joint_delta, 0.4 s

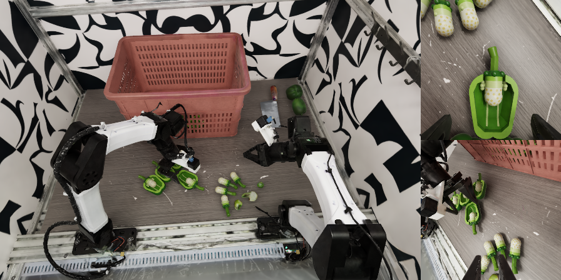R joints -3 51 39 -50 -49 -15, 203 -189 180, 35 73 -58, 53 -67 -52, 19. L joints -36 108 73 -54 27 90, 211 38 67, -31 -36 -88, -79 61 3, 84. Camera -186 -45 841, 57 -3 -82, -7 -100 -2

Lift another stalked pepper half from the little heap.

R500500500500500500499 L498503504488500503499
